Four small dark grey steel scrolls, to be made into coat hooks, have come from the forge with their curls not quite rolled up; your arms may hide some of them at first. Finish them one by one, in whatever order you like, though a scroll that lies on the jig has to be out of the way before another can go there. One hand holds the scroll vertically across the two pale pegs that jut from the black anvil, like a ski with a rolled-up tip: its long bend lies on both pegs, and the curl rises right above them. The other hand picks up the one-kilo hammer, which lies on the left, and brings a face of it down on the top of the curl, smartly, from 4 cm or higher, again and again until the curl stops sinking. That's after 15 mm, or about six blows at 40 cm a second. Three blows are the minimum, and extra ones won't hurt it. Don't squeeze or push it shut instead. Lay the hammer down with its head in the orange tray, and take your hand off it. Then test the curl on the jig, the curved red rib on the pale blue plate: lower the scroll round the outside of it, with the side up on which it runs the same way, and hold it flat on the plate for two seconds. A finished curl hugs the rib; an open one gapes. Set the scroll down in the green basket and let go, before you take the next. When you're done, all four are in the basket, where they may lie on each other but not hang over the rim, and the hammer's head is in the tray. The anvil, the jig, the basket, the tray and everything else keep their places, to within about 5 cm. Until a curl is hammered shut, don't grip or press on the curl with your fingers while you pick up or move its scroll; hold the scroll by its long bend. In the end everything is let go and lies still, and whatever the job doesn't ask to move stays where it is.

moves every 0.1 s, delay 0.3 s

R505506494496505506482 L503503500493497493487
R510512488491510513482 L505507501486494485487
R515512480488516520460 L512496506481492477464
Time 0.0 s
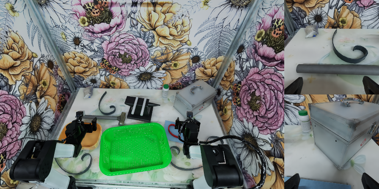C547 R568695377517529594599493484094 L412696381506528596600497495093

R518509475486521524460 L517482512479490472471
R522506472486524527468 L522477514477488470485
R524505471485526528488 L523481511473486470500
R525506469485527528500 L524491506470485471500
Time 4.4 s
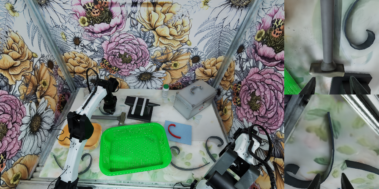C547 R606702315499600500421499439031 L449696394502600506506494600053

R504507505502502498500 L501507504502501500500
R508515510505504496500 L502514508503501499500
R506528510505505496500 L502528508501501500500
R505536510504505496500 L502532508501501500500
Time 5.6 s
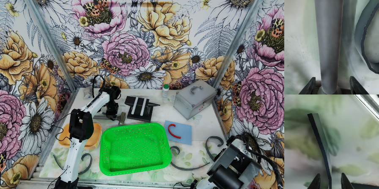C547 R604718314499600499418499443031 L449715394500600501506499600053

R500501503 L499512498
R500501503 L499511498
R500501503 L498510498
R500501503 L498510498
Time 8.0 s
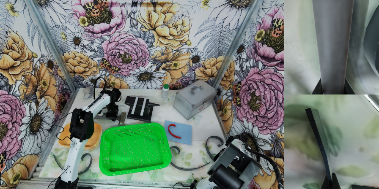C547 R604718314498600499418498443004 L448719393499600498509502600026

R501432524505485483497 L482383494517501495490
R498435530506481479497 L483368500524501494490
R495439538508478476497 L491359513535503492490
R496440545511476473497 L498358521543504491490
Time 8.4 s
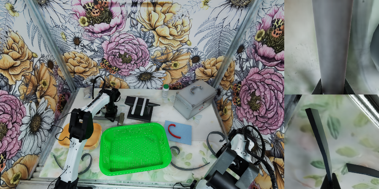C547 R604702319505600501423504437004 L445713389498600494508506600026

R494440550513476471497 L504362526548506490490
R493438555516476470497 L507366529552507490490
R490436559520477469497 L509371529555507491490
R487433562523478469497 L509374529556506491490
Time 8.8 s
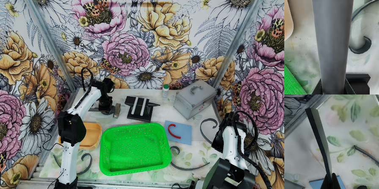C547 R597688331523597509446520418004 L443687392503598517509483598026

R482431564526479469497 L510372528558505491490
R477427567529479470497 L511365530562505489490
R470425568532480471497 L511358528566504488490
R465422568535481472497 L509349526569503487490
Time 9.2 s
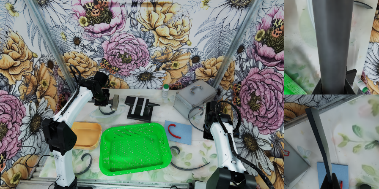C547 R588678346539588527480537409004 L443672395508590543512457589026

R457421566539483475497 L507341522573502486490
R452421565541484478497 L506335519575501484490
R446425560543486482497 L503332512577500483490
R442431554543488485497 L501328506579499482490
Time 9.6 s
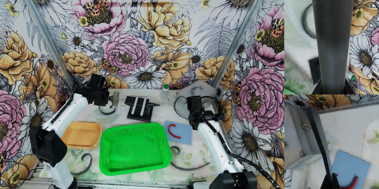C547 R573666363545570555518553417004 L445664397513575564515434574026

R437438544544489489497 L499331498580499481490
R434439537546490493497 L497333490581499481490
R433443528547491499497 L497342487576499481490
R433444521547492504497 L496350484572499482490
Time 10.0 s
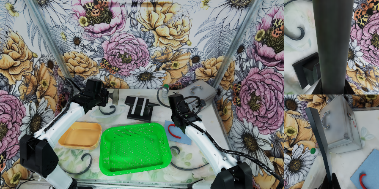C547 R552658378539544581547566441004 L446659399516558580513419557026

R438457514543493508497 L497357485565499483490
R441469508540494511497 L497364487558499484490
R456485504532496512497 L497363489554499484490
R470496502524497512497 L497360493551499484490
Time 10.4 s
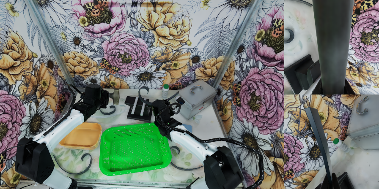C547 R528659386526520595562571468004 L447660399518546587513411545026

R490496501517500511497 L497354498550499484490
R501492501513503510497 L498351500551499484490
R505478501514503511497 L498352499550499484490
R505473502513503511497 L497356498548499484490
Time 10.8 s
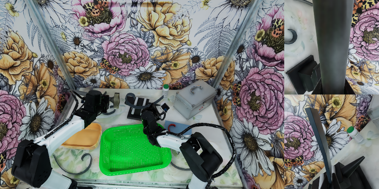C547 R514672387517510598567571481004 L447664396518544588513410542026

R504472502512503510497 L497358497547499484490
R504471502511503510497 L497359496547499485490
R504471502511503510497 L497359496547499485490
R504471502511503510497 L497359496547499484490
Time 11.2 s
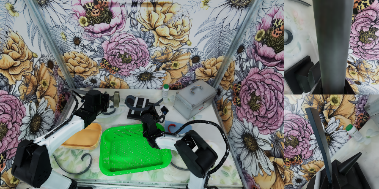C547 R514674387518508598566573482004 L447662397518542589513409540026

R503472502511502509497 L498361496546500484490
R502473502510501509497 L499367497544500485490
R500477502509501507497 L500379499541500486490
R499481501507500506497 L500398501536500487490
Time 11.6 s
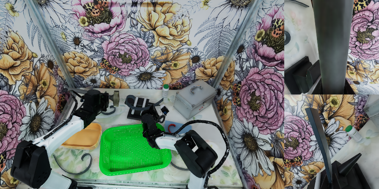C547 R515673387520507598565574482004 L446658397518537591511407536026

R499485501505500504497 L501421501530500489490
R499489501503499503497 L502446503523501491490
R499493501 L503464504517501493490
R499496500 L503472504514501495490
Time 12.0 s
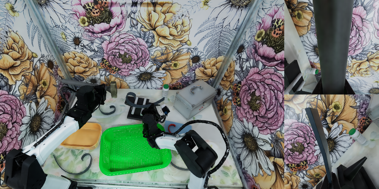C547 R515669387520501598561578486004 L445636396519516597505401516026

R498497500 L503475504513501495490
R498498500 L503477503512501495490
R499498500 L503480503510501496490
L503485503508501497490
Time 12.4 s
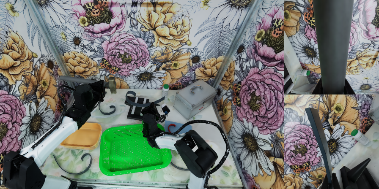C547 R515668387520500598560579487004 L446632396519510598502401510026

L502488503507501497490
L502488503507501497490
L502488502507501497490
R500502500 L502486501507501497490
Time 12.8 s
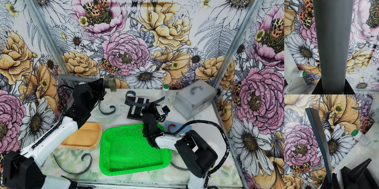C547 R515667387520500598560579488004 L446630397519507598501400507026

R500503500 L501484500508500497490
R500502500 L500483500508500497490
L499483500508500497490
L499483500508500497490
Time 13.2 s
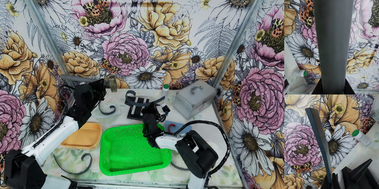C547 R515667387520500598560579488004 L446631397520508598501400508026

L500483500508500497490
L501481500508500497490
L500480500509500497490
L500479500509500497490
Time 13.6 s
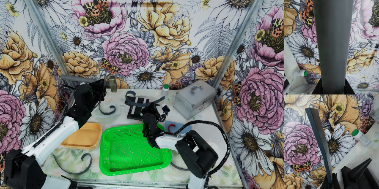C547 R515667387520500598560579488004 L446632397520508598502400508026

L499479500509500497490
R500501500502500501497 L503479501509499497490
R500502500503500503497 L506478502510497496490
R499508500503500503497 L515479503510497496490
R499515500503500503497 L522479503510497496490
R499525500 L528478504509498496490
R499535500 L530475505510498496490
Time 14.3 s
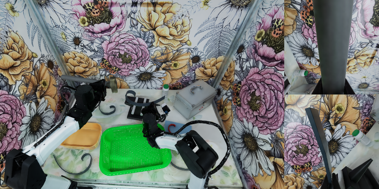C547 R515665387520498598558580490004 L448633397520508598502400508026

R500538500497500498497 L529469505511498495490
R501536499496500498497 L527462505512498494490
R500529499497500498497 L521458503513498494490
R499524499497499498497 L519457502513500493490
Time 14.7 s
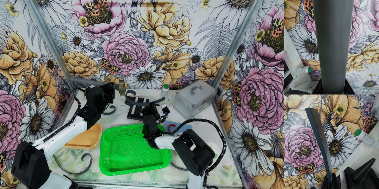C547 R515670388520497598557582491004 L460640398522512597505401512026

R499522499498499498497 L509459502512499493490
R499521499497499498497 L501460503512498494490
R499521498497499498497 L496461503511497494490
R499521498497499497497 L494460503511496494490
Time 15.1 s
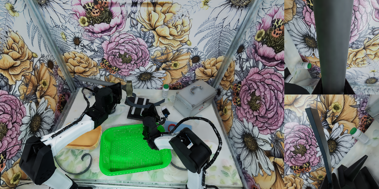C547 R515672388520498598557581490004 L469639398525511596505401510026

R500521498497499497497 L494460503512496494490
R500521499497500497497 L494460503511496494490
R500518499497500497497 L495463502511497494490
R499511499 L497469501510498494490
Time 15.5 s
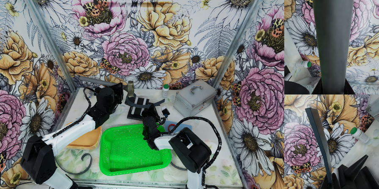C547 R515673388520497598557582491004 L469639398524511596505401510026

R500502499 L498479500508499495490
L499486500506500496490
L500488499505501497490
L500488499505501497490
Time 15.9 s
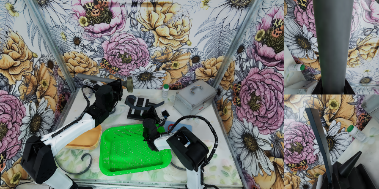C547 R515677388520499598558580489004 L468633399522505598502400505026

L500488499505501497490
L500488499505501497490
L501488499505501497490
L501488499505501497490
L500488499505501497490
L500488499505501497490
L501488499505501497490
L500488499505500497490
L500488499505500496490
L500526499506500495490
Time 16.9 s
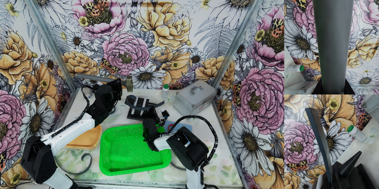C547 R515677388520499598558580489004 L468633399522505597503400505026

L501564500508500494490
L501568500507500495490
L502553502504500496490
R501503500 L502479503505499497490
R501503500 L502439503
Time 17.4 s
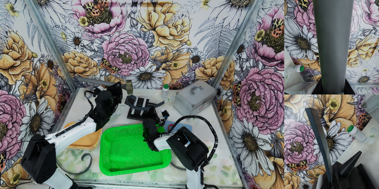C547 R515677388520499598560579489004 L468647398522502597499400502026

R500502500 L501431502
R501502500 L499427498503500499490
L497491494505500497490
L496559493503500499490
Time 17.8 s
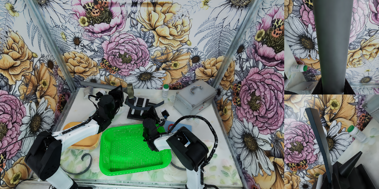C547 R515677388520499598559580489004 L469641400522502597500400502026

L497579495
L500573500497499502490
L502493504
R501502500 L501437503
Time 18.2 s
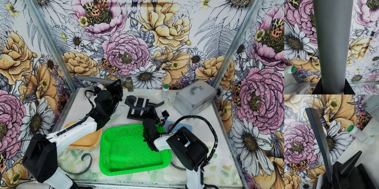C547 R515677388520499598558581489004 L468644398522497597497400498026

L501429502
L499426498503499499490
L495490493505499497490
L495558492503499498490
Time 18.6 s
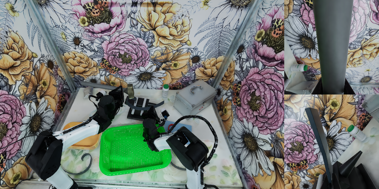C547 R515677388519499598558580489004 L470642401523502597500400502026

L497578495
L500573500497499502490
L502493503
L501434502
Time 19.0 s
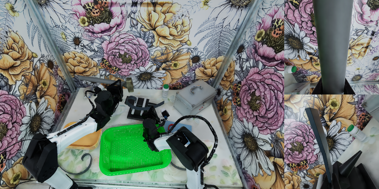C547 R515677388519499598558581489004 L468644398522497597497400497026

L501427501
L498423497504499499490
L495486492506500497490
L495555491503500498490
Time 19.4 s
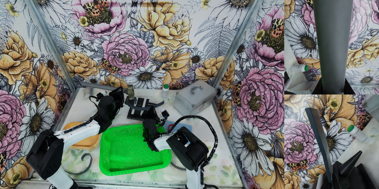C547 R515677388519499598558580489004 L470643401522503597500400503026

L497576495
L500573500497499502490
L502495504
L501434502
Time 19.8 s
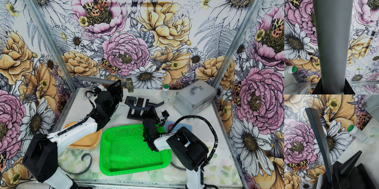C547 R515677388519499598558581489004 L468645398522497597497400497026

L500426502
L498422497504499499490
L495485492506499496490
L494554491503499498490
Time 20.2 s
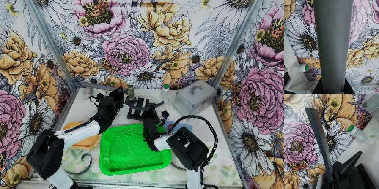C547 R515677388519499598558580489004 L470644401522503597501400503026

L497576495
L500573500497500502490
L503496503
L505436501
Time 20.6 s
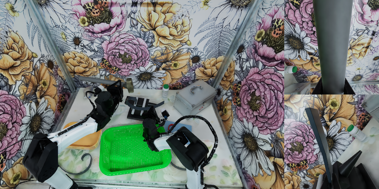C547 R515677388519499598558581489004 L468645398522497597497400497026

L504429501
L502425497503501499490
L498486491506501497490
L497554491503500498490
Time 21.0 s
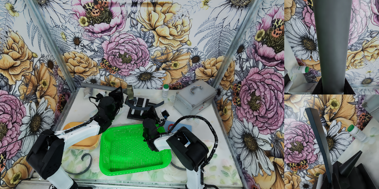C547 R515677388519499598558581489004 L469644401521503598501400503026

L499576494
L502573499497500501490
L504496502
L505439500
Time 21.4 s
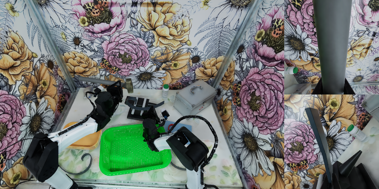C547 R515677388519499598558581489004 L467646398521497598497400497026

L505431500
L502427496503501500490
L499442490506501497490
L498464490504501498490
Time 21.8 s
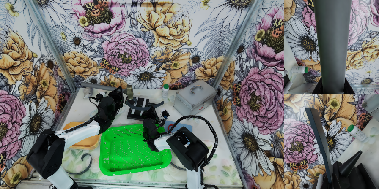C547 R515677388519499598558580489004 L468645401521503598500400503026

L500482493
L501489495
L502486495
L502481495504501498490
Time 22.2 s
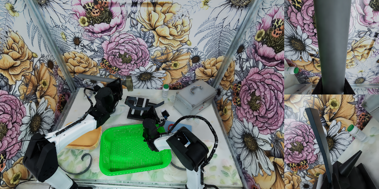C547 R515677387519499598558581489004 L468634400521499598498400499026

L501479495505501497490
L500478496505500496490
L500478496506500496490
L499480496505500496490
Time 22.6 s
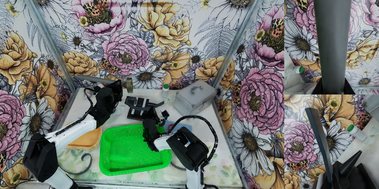C547 R515677387519499598558581489004 L468636400521503598501400503026

L498484497504500497490
L498489499504500497490
L499494500503500498490
L500498501
